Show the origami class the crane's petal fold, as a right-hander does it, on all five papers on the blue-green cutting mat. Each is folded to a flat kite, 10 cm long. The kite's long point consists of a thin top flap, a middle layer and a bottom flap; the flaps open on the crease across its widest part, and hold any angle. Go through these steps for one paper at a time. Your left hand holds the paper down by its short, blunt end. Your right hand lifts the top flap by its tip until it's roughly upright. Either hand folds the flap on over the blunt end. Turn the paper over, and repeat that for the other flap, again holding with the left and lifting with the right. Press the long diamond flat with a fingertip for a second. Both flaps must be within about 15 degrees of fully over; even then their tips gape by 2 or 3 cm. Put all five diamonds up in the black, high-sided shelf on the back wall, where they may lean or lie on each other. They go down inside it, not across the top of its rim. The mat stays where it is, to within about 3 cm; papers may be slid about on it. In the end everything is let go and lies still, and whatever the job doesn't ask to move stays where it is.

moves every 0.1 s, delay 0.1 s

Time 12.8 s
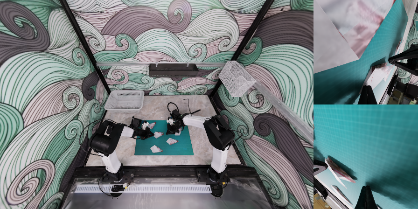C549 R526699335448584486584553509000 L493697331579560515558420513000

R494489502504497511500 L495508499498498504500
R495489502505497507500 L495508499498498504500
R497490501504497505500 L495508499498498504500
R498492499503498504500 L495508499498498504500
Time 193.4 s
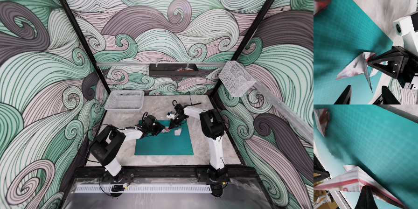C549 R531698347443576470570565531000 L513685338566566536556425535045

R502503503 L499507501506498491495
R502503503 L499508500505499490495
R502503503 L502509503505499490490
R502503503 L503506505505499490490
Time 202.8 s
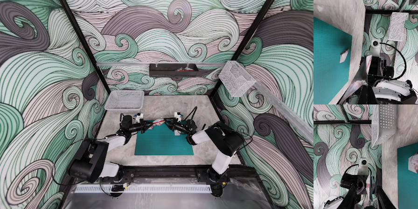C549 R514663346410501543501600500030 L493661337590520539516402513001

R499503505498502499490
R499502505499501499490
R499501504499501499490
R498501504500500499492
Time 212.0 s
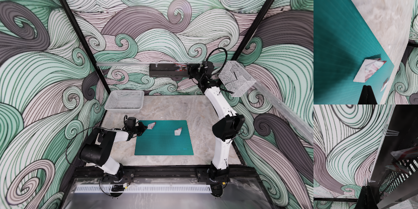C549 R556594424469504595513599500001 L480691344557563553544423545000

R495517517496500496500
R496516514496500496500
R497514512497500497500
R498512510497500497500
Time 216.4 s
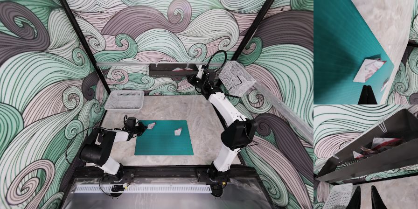C549 R561609411465523591579560515016 L480691344557563553544423545000

R481506460496485496500
R485501468498488497500
R480499469498487497500
R475498468499486497500
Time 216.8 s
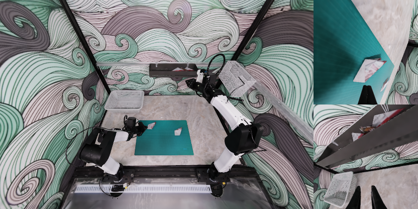C549 R559616403459532585579559516016 L480691344557563553544423545000

R471503464497484497500
R477497469499487498500
R477499471499487498500
R476501472499487498500
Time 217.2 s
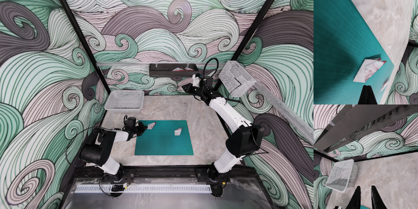C549 R552624396451541577579559519016 L480691344557563553544423545000

R472507470497485497500
R476499475499487498500
R476501476499487499500
R476505477498486499500
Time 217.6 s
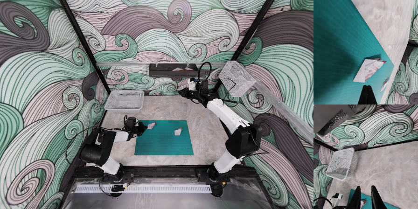C549 R546631390446549568579558521016 L480691344557563553544423545000

R472513474496485498500
R476507479497487499500
R475512481496487499495
R474519482495486498495
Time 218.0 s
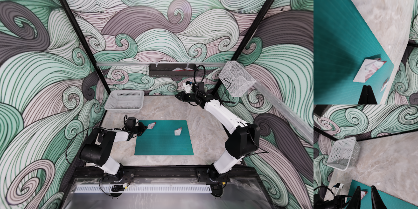C549 R540636384441554559578558525015 L480691344557563553544423545000

R471528481493485498493
R475523484494487498494
R476523484494487499495
R475522484494486499500
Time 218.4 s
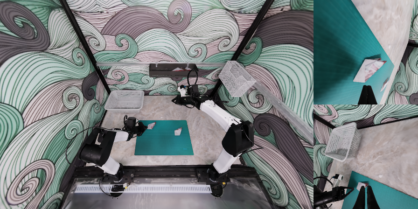C549 R534646380437561548577557527002 L480691344557563553544423545000

R471525483493485499500
R475519485494487499500
R475517486494487500500
R474513488495486501500
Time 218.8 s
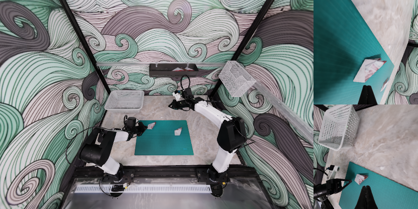C549 R528658375436569535577557528000 L480691344557563553544423545000

R471515489495485501500
R475510490496487501500
R475514488495487501500
R475515488495486501500
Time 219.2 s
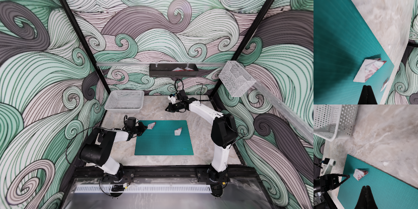C549 R522667373435573523576558530000 L480691344557563553544423545000

R472520488494485501500
R476515489495487502500
R477517488494487502500
R477518489493487502500
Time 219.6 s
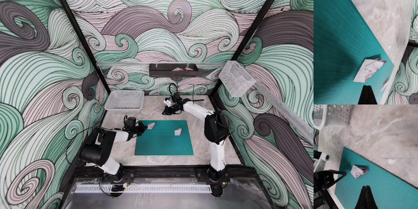C549 R516677370436576510575558532000 L480691344557563553544423545000

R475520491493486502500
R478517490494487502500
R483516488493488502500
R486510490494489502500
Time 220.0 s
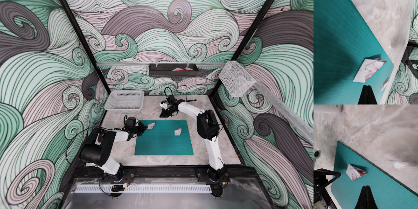C549 R511687368438578498573559534000 L480691344557563553544423545000

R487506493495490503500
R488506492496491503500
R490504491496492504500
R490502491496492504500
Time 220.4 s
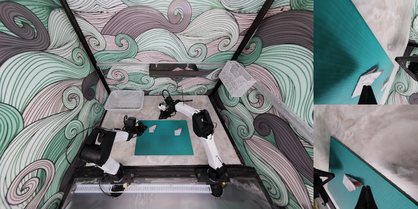C549 R509692367440579491572559535000 L480691344557563553544423545000

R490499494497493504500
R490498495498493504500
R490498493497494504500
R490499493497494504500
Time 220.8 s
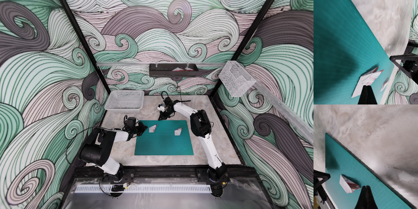C549 R508695367441580486572559536000 L480691344557563553544423545000

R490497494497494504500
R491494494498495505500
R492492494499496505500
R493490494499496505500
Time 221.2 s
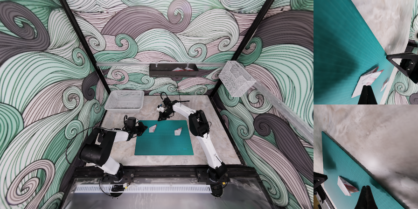C549 R508697367442580484571560537000 L480691344557563553544423545000

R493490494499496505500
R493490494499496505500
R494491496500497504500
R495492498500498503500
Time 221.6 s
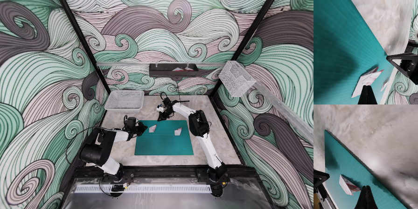C549 R507697366440578482569562538000 L480691344557563553544423545000

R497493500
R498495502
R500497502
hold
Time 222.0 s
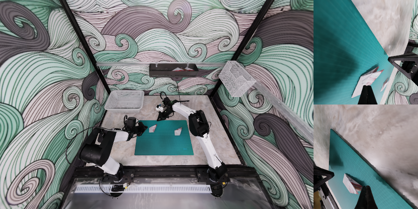C549 R505695365438577481567563539000 L480691344557563553544423545000

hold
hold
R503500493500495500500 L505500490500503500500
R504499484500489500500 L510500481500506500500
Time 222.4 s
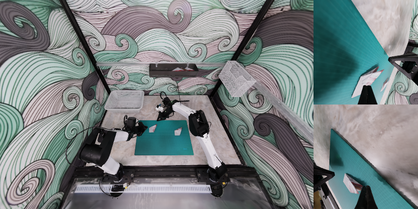C549 R506695365439577481567563539000 L480691344557563553544423545000

R504499480500487500500 L512500476500508500500
R504499480500487500500 L511498476500507500500
R502502485500491500500 L506499486501504500500
R501504490500494500500 L503502492
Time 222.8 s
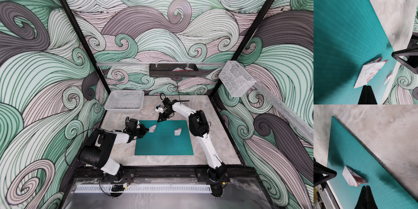C549 R507695361441577475562563546000 L484691339560564548548423543000

R500506494500497500500 L500507496
R501508495 L500509498
R501508496 L500511499
R501509496 L500511499
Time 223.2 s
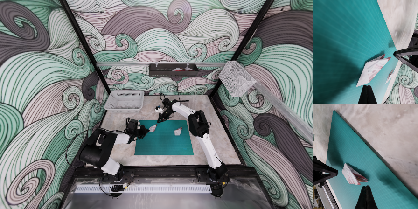C549 R507695361442577474561563549000 L484693338561565547548424543000

R501509496 L500508500
R500509495 L500507500
R499509494 L500507501
R499509493 L500509499
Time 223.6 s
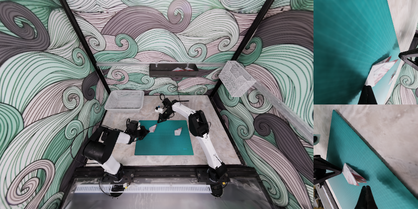C549 R507695361442577474560563549000 L484696338561564547548423542000

R499508494 L499509498
R500507494 L497509496
R500506496 L496509495
R501506496 L496509494
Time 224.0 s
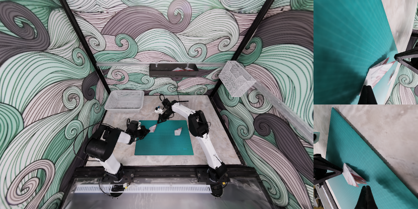C549 R507696360442577473560563549000 L485696339562562548547421539000

R500506496 L496509494498499502500
R500505496 L496509494498499502500
R500503497 L496509494498499502500
L496508494497499502500
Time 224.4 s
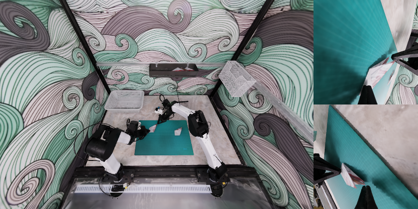C549 R507697359442577473560563549000 L485696339563561549547421538000

L496508494496499502500
L497508494496499502500
L497508495496499502500
L497507495496499502500
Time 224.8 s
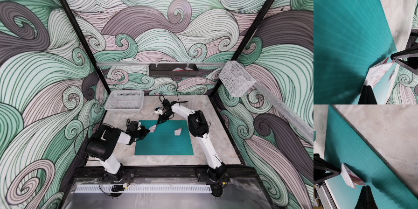C549 R507697359442577473560563549000 L485696339563560549547420538000

L497507495496499502500
L497506496497499501500
R498499498 L497506496497499501500
R495498495 L497506496497499501500
R494497494 L497506496497499501500
R493495494 L497506496497499501500
R493491496 L498506496497499501500
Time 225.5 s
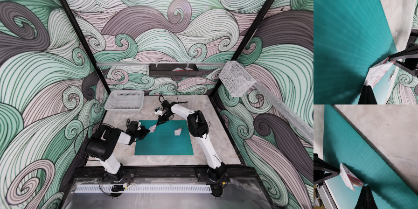C549 R506699358443577472561563547000 L485696339563560549547420538000

R492490495 L497506496497499502500
R491487494 L497506496497499502500
R491483493 L497506496497499501500
R489478491502498501500 L497506496497499501500
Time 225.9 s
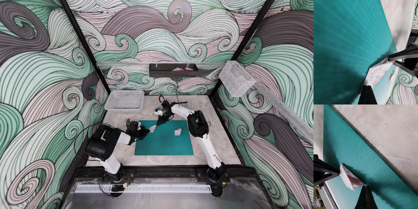C549 R506699357442577472562563546000 L485696339563560549547420538000

R488474490502498501500 L497506496497499502500
R484468485502498501500 L498506496497499502500
R482464483 L498506496497499501500
R480463481 L498506496497499501500
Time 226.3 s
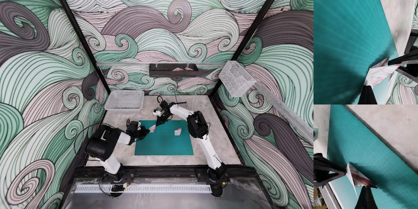C549 R502696354443577471561564547000 L485696339563560549547420538000

R478465479 L498506496497499501500
R476473476 L497506496496499501500
R473481475 L497506496496499501500
R474490478503501501500 L498506496496499501500
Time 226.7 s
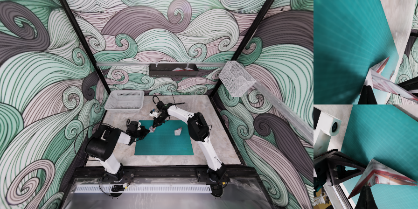C549 R495690345443576469561564547000 L485696339562560549547420538000

R476496483504502501500 L498506496497499501500
R484495494505503501500 L498506496497499501500
R492491504506503501500 L498506496497499501500
R504494517506502501500 L498506496496499501500
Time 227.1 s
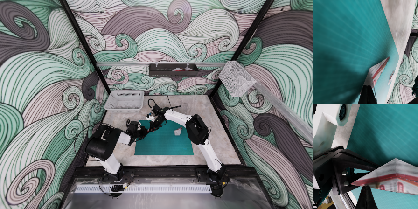C549 R490691337444576467561565545000 L485696339562560550547420537000

R515498527507501501500 L498506497496499501500
R519500532507501501500 L498506497496499501500
R520512532506500501500 L498505497496499501500
R518523528505500500500 L498505497496499501500
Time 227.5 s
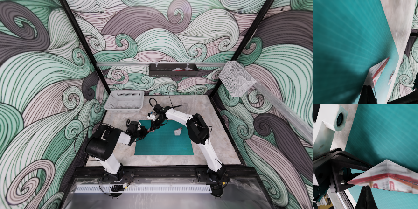C549 R492691341442576470561565546000 L485696339562560550547420537000

R510528517504498500500 L498506496496499501500
R504528509503498500500 L498506496496499501500
R502521506503498500500 L498506497496499501500
R501517505503499500500 L498506497496499501500
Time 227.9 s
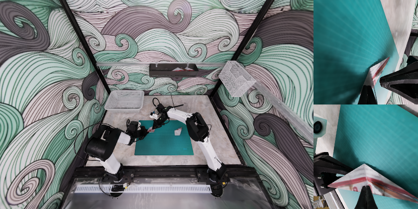C549 R496697346442576471561564546000 L485696339562560550547420537000

R501513506503499500500 L499498498496499501500
R502511504 L499491499496499501500
R502510504 L500484500496499501500
R502509504 L501478501
